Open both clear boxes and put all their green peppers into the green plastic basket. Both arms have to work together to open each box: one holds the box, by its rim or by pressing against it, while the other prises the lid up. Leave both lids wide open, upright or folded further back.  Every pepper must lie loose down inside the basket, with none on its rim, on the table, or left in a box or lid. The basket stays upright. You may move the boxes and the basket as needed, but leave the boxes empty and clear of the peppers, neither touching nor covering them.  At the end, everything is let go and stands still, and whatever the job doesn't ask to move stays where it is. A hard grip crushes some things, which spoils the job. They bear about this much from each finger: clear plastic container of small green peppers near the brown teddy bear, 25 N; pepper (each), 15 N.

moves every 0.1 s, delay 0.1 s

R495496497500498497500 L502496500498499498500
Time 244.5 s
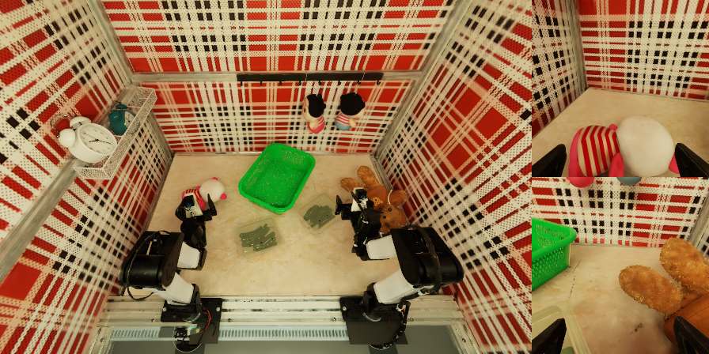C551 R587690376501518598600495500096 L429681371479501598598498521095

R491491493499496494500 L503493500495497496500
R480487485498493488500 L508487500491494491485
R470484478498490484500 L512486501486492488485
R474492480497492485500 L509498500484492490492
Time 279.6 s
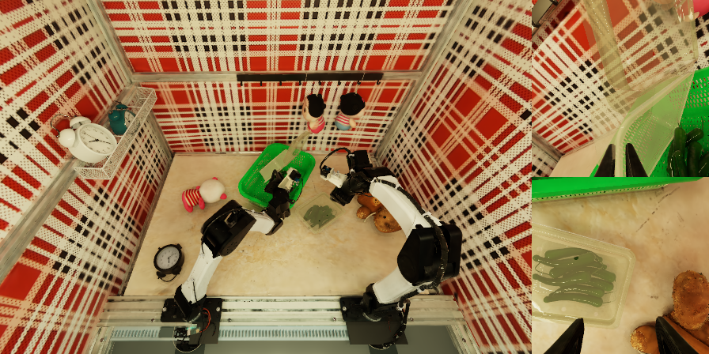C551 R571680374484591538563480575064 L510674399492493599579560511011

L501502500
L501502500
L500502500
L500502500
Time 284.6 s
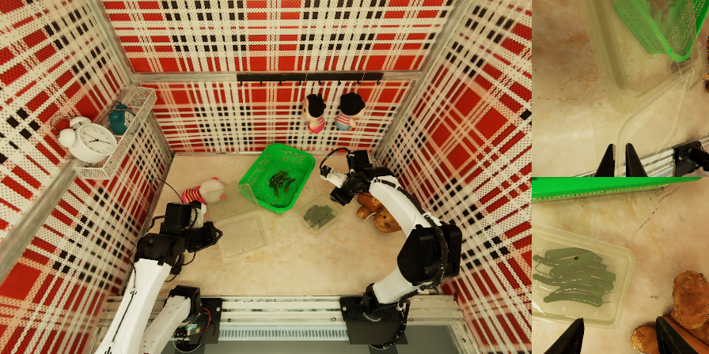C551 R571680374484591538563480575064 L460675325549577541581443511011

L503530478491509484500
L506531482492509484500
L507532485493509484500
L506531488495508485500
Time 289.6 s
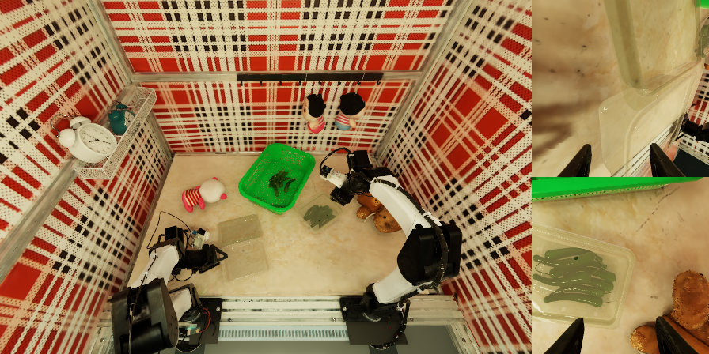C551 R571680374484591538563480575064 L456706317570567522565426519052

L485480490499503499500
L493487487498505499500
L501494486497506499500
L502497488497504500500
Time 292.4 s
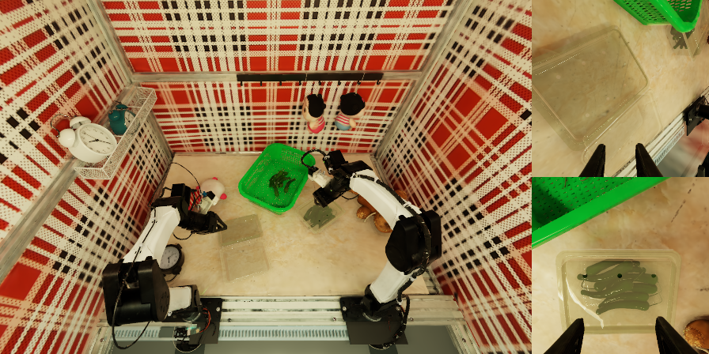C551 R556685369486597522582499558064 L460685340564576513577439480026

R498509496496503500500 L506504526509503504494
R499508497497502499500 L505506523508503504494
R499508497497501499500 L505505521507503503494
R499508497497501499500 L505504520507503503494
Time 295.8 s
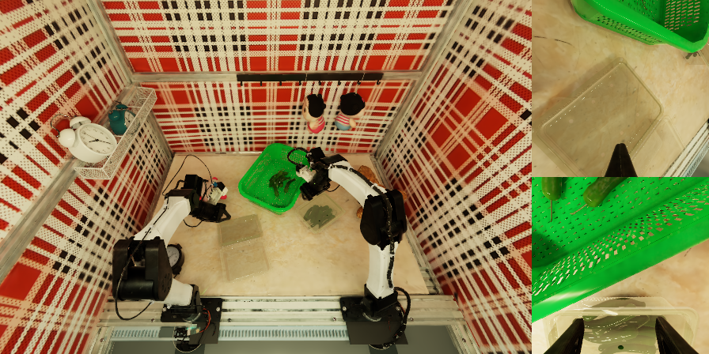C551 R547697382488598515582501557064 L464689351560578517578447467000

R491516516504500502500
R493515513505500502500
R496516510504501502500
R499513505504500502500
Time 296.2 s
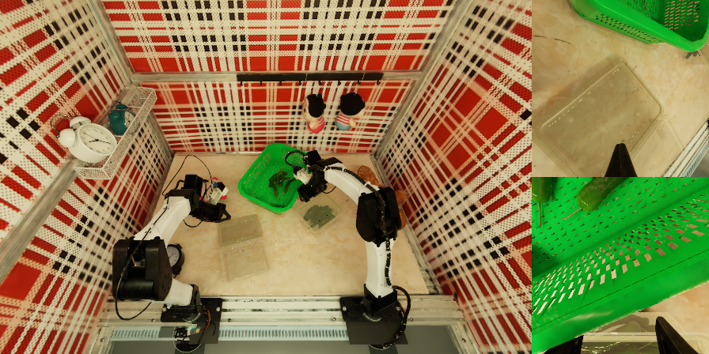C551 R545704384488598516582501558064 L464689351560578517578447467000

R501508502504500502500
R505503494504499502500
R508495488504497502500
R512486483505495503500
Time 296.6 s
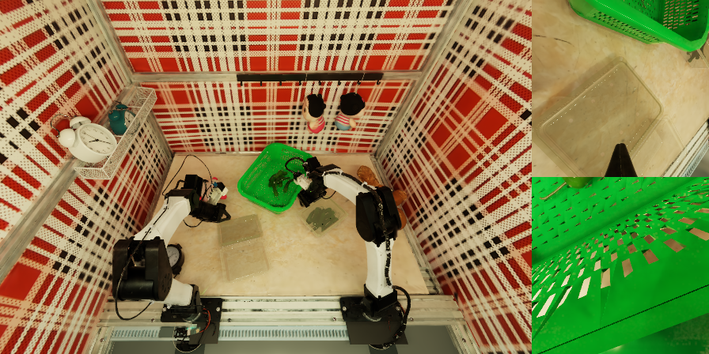C551 R547711380488598514582501558064 L464689351560578517578447467000

R513479483506494503500
R511481486505494503500
R510483491505495503500
R507485494505495503500
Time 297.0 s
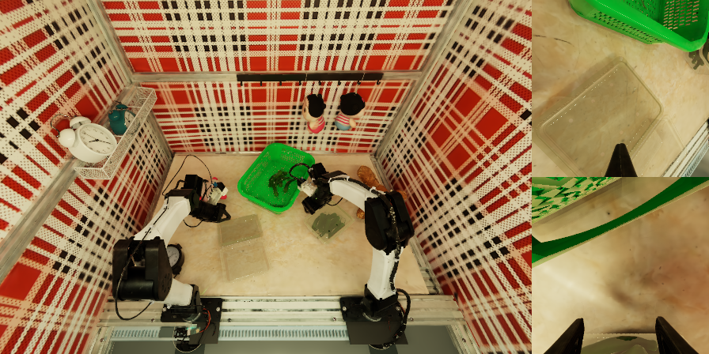C551 R551709373488598514579501561064 L464689351560578517578447467000

R506485494505495503500
R505485496505496504500
R505484498505496504500
R504485499505497504500
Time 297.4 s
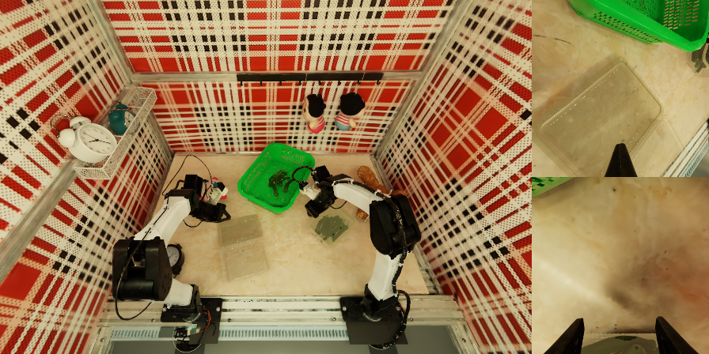C551 R553709369487598513577501564064 L464689351560578517578447467000

R504485499505497503500
R503486498505497503500
R503485499504497503500
R502486501504498503500
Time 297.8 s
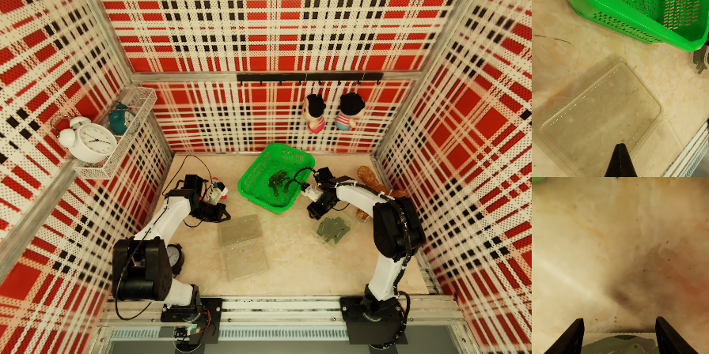C551 R554709367487598513576501565064 L464689351560578517578447467000

R501486503504498503500
R500486503504498503500
R500486503504498503500
R500486504504499503500
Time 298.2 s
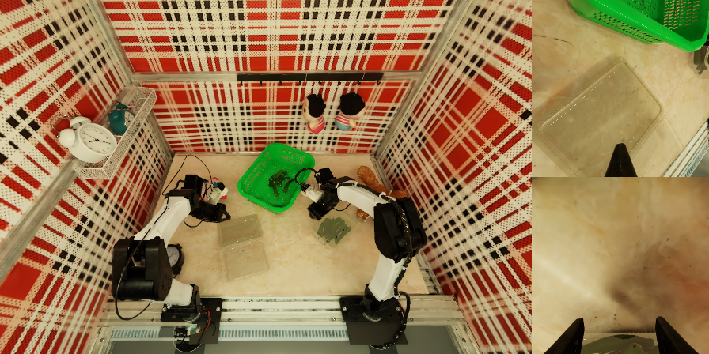C551 R555709367487598513576501566064 L464689351560578517578447467000

R500486504504499503500
R499487504504499503500
R499492502503499502500
R498497501
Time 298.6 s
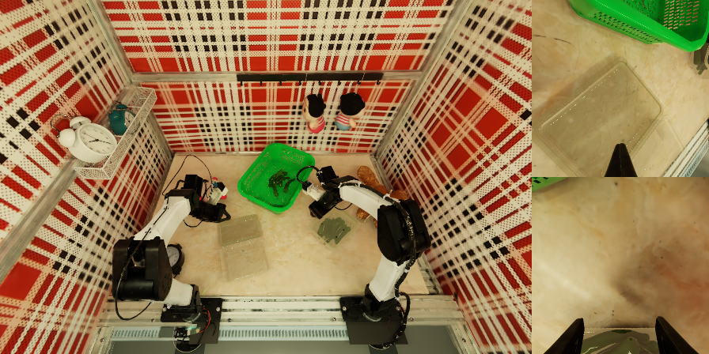C551 R555705368485597517575500566064 L464689351560578517578447467000

hold
hold
hold
hold
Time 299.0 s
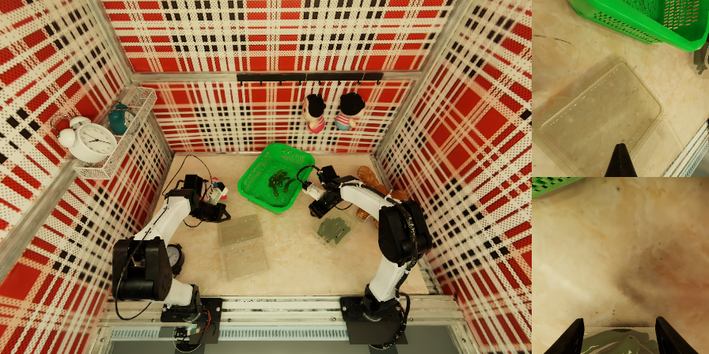C551 R555705368484597517575500566064 L464689351560578517578447467000

hold
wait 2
R499496501 L505493501
R497491503 L510485502
R497482503499501501500 L523479505500499501500
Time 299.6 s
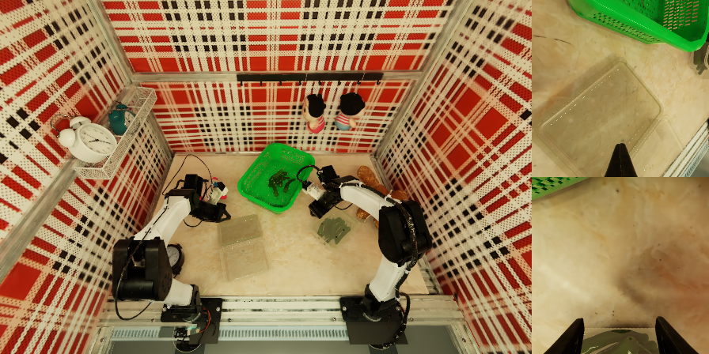C551 R555705368484597517575501566064 L465688351560578517578447466000

R498473504 L532478507
R499470503499503502500 L536480507498496501500
R501472498498506504500 L537486509497495500500
R502474494498509506500 L537493512497493500500
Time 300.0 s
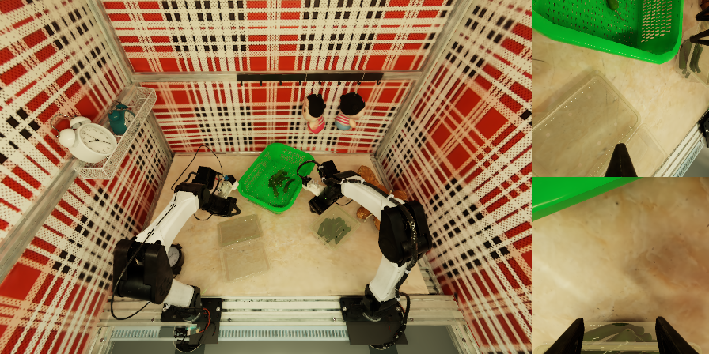C551 R554699369483597517575502566064 L477680353560578516578448464000

R504473493498512507500 L539497514497493501500
R503476495499511506500 L528498513499493501500
R504478494499512508506 L529496516500493500500
R505480493498513509506 L532496517501494500500
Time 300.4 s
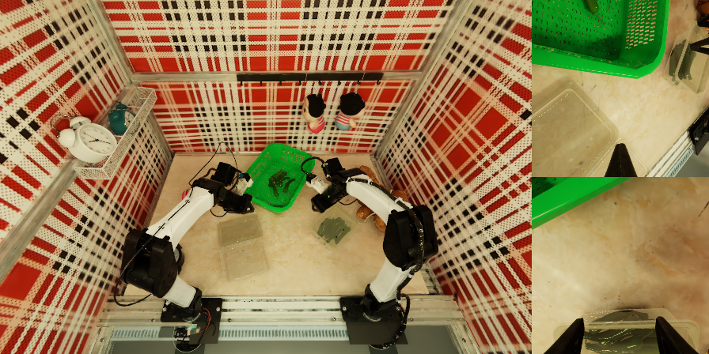C551 R555694367479596517581507559066 L489680354558580514579448467000

R507480491498515510500 L539497519501494500500
R506486490497512508500 L533498516501495500500
R506490487496512509500 L532500516501495499500
R506491486496513509500 L534501517501494499500
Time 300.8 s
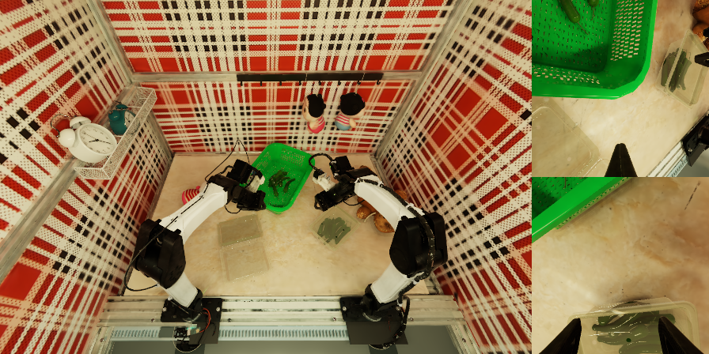C551 R557689366473594520586514549069 L500680357557581514580449469000

R508491485496515510500 L540502519502494500500
R505489489498512508500 L533501515502496499500
R505489490498512509508 L533502515502496499500
R506491489498513510508 L534504516502495499500
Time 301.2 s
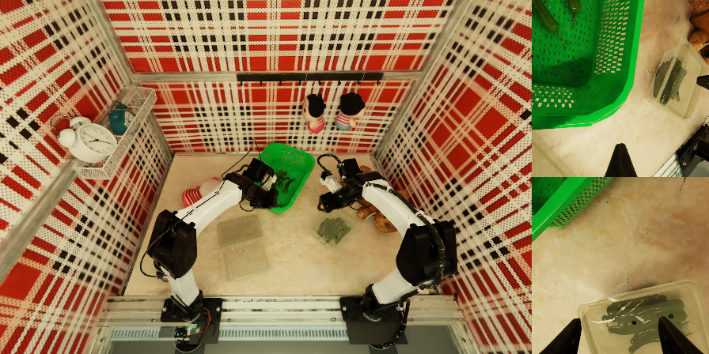C551 R560687362469593521590522538073 L512682360557581514581449470000

R508492487497515511505 L540506519502495499500
R506491491499512509500 L533505515502496499500
R505490493499512509500 L533506514501496499500
R505491492499513510500 L534507516501495499500
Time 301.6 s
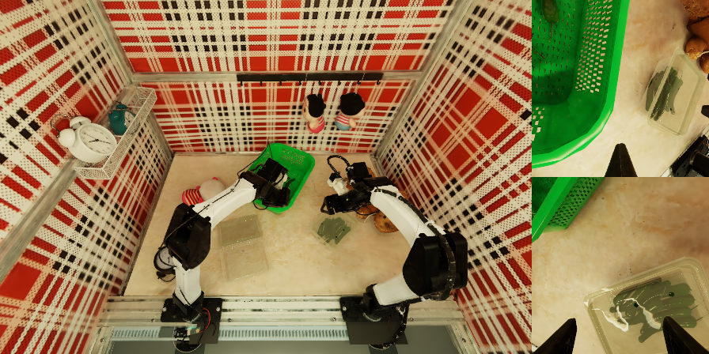C551 R562685357464590523592530527077 L523685362556582514581449471000

R508492490498515511500 L540509518502495500500
R506493492499512509500 L530510514501495500500
R505492493499512509507 L532512511501496500500
R505493492499512509507 L532513513501496500500
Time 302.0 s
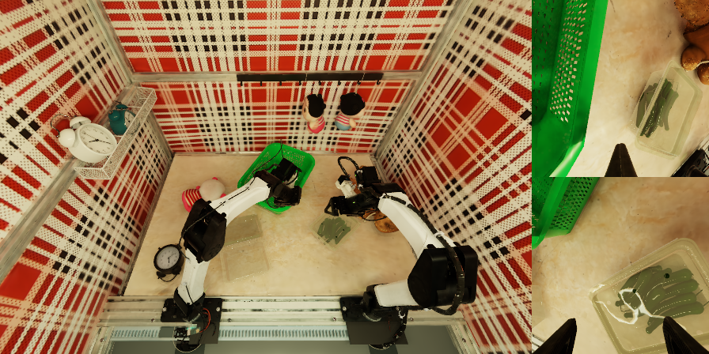C551 R565684354460588526592537515080 L534688365555582515582450473000

R508494489499514511500 L539515516501496499500
R506494492499512509500 L528514513500496500500
R506493492499512509500 L527520509500496501500
R506494492499513510500 L527523510500496501500
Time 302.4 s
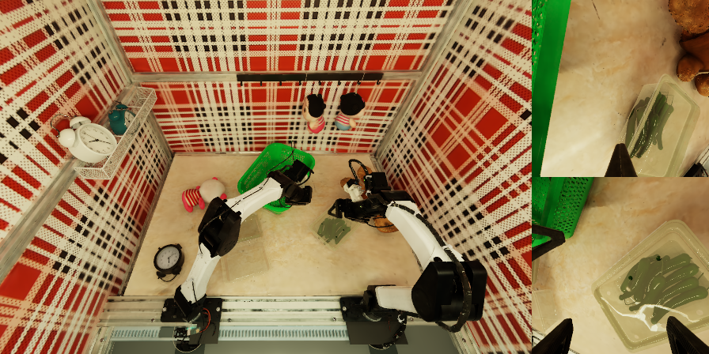C551 R568683350457585530589545503083 L544692369555582516582449474000

R509495489498515511500 L530526512500496501500
R511495486498517513508 L524527509499496501500
R512495484498519515508 L516525507499496501500
R513499482498521517508 L507515505500496501500
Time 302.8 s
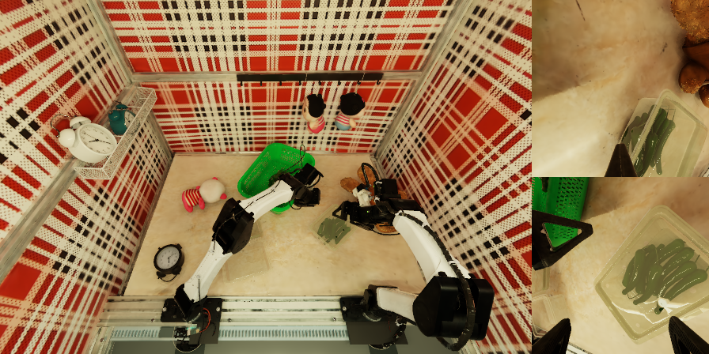C551 R572683345454581536583554487091 L553700371554582516583450475000

R513501482497522518500 L504506506501497500500
R511505484497522518500 L503501506502497499500
R509507487498520518500 L502500505
R504505492499514513500 L502502505
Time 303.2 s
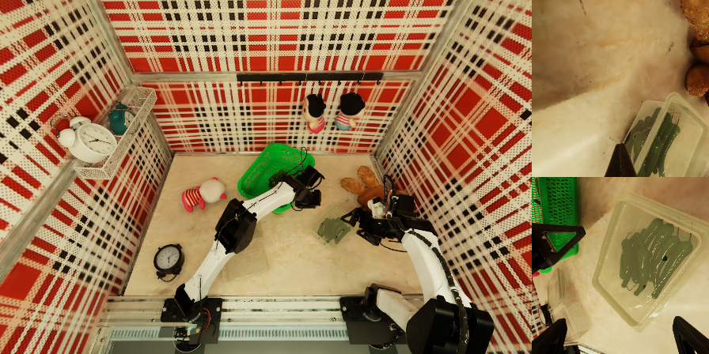C551 R577686337451575546568565466094 L553701371554583517584450477000

R502505497499513512500 L502502504
R501505501500512511500 L502502504
R501508500500512511500 L501503502
R502506502500510509500 L500504500
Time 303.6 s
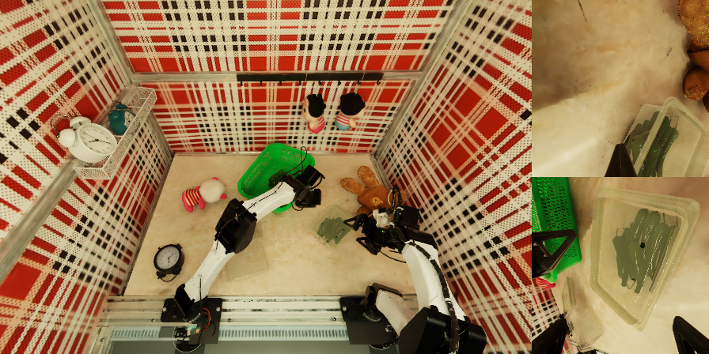C551 R578690335450571550556570457094 L554701373554582519583450477000

R501503505501509507500 L500504499
R500502507501508507500 L499505498
R499504507501509507500 L499504498
R499504507501509507500 L499503498
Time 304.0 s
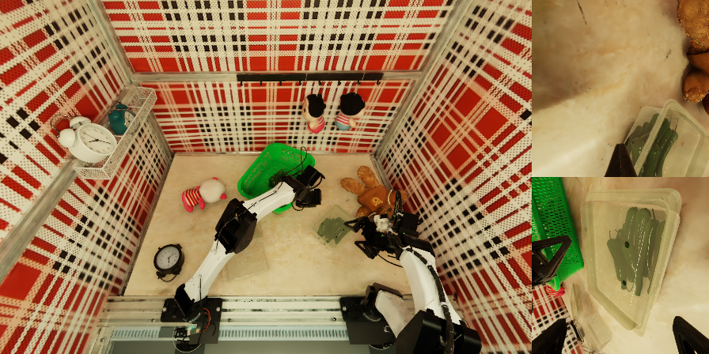C551 R578692335450568554548573452094 L554701373554582519584450477000

R499501507501507505500 L499502499
R500498507501505504500
R499497507501504503500
R499498505501502502500
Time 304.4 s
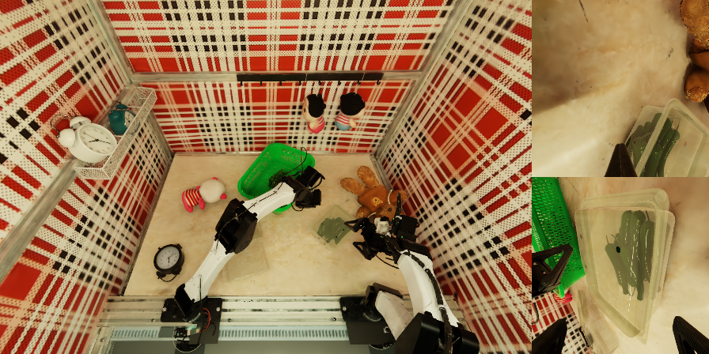C551 R578693336451566557542575448094 L554702373554582519584450478000

R498498504
R499498503
R499498503
R499498503
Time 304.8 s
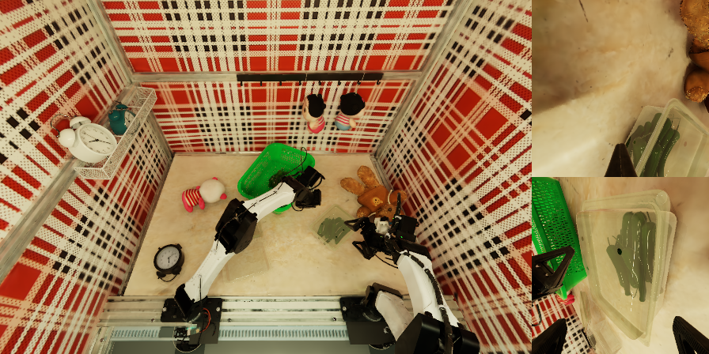C551 R578693336451566557541575448094 L554702373554582519584450478000

R499499502
hold
hold
hold
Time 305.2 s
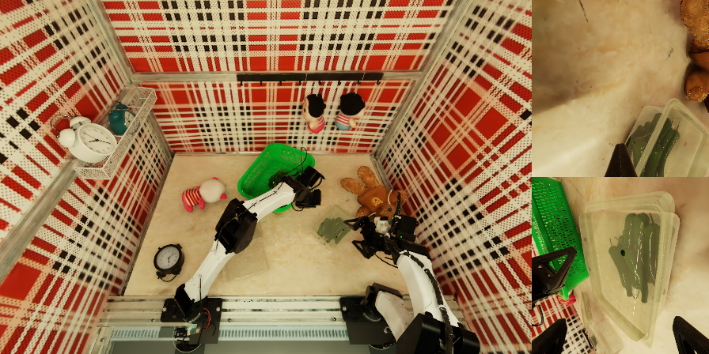C551 R578693337451565558540576449094 L554702373554582519584450478000

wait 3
R501501502 L501503499
R501502504500498500500 L502506499
R500503509 L505511498499498500500
R499503512501496500500 L507515497500497500500
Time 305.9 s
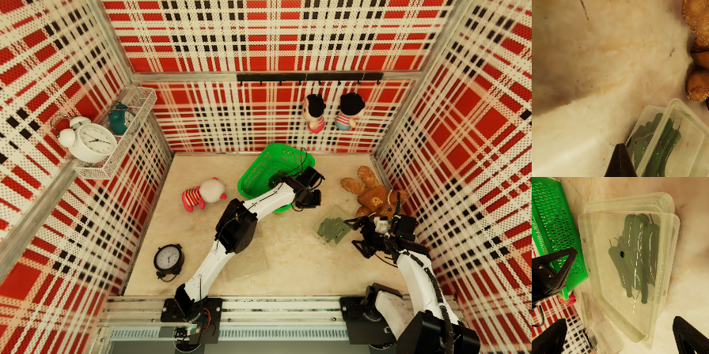C551 R578694337450566556540575447094 L554703372554582519584450478000

R497500514502497499500 L509514497
R496498515503498499500 L509511498
R497495513504499498500 L508504501502498498500
R500495512503501498500 L506501503502498498500
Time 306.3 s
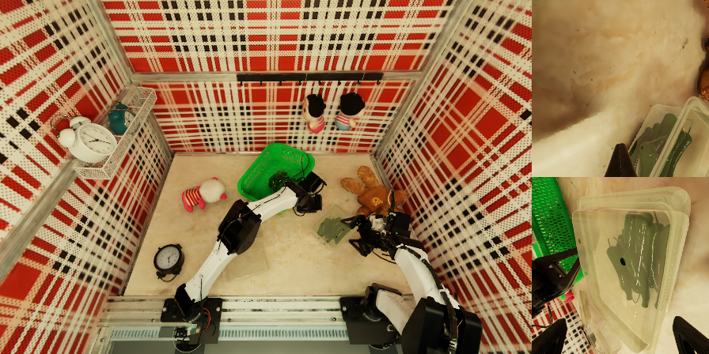C551 R575696340447565555542576450094 L555709370552583518585451480000

R503496509 L505498503503498499500
R504498507 L505498502503499499500
R505498505 L507498499
R505499504 L508498497
